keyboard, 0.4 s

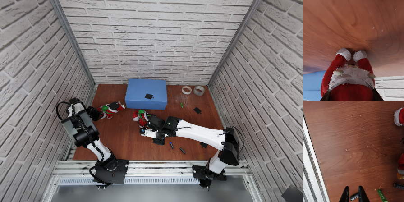R 57 747 277, -22 97 11, 16 -7 98, 15. L -347 797 475, 35 82 46, -82 3 57, 45. Camera 886, 3 79 61, 100 -4 0

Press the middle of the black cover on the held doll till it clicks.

L> x11
